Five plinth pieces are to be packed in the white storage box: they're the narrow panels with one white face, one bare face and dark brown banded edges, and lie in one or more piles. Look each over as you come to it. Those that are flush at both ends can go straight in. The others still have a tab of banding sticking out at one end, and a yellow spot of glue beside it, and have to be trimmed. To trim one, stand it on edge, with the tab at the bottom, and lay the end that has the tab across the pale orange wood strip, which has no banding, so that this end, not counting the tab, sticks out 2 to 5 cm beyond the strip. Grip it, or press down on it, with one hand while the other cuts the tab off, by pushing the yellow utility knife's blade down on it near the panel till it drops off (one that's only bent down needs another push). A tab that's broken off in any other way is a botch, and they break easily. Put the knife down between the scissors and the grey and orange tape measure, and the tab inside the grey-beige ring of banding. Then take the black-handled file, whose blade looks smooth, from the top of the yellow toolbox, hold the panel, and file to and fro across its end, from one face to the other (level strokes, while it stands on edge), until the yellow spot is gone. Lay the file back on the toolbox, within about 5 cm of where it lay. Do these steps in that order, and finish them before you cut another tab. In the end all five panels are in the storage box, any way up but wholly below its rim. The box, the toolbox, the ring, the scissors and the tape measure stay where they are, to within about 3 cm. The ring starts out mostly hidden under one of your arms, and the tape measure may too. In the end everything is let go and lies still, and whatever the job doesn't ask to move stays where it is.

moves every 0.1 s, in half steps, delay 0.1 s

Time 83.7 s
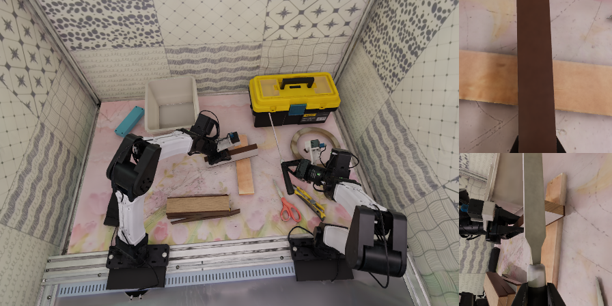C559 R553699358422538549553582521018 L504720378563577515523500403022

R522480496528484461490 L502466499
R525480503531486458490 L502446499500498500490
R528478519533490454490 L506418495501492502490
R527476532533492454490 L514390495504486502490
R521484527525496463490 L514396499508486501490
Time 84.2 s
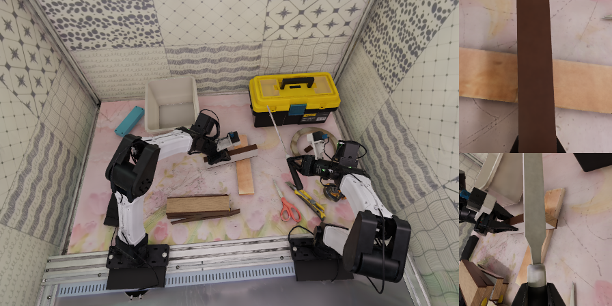C559 R557694361427546551567562541018 L504716376561578514524498403022

R520484538521498466490 L511390504510478503490
R520484548519500462490 L502396506508470507490
R515482549517500466490 L498410507506468508490
R517476560519502462490 L480404520509466508490
R520476568518502461490 L463402534510462510490
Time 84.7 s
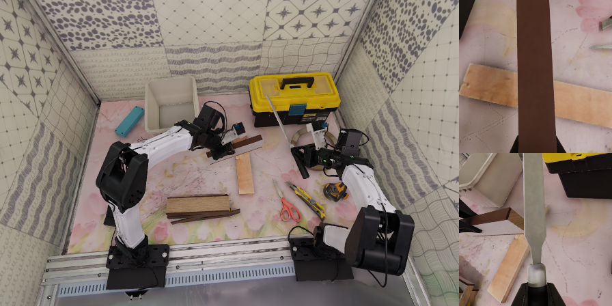C559 R561690370436552556577542549018 L507701374557579522535502406022

R520478565515502463490 L455412537510464510490
R522476561515502463490 L443414544510464510490
R522480554512502463490 L430418550510464510490
R520480555510502461490 L420418557510462510490
R522478551511502459490 L417416560510462510490
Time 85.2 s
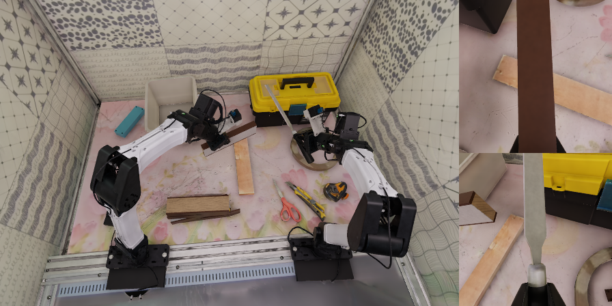C559 R564685382446559561582520553018 L499690382547582533551506414022

R523476546511502459490 L417416557510462510490
R526476540510502457490 L419418553511464511490
R525474539508500458490 L415434554511464511490
R525474536508500458490 L411450554510462513490
R525474532508498461490 L411462554508464514490
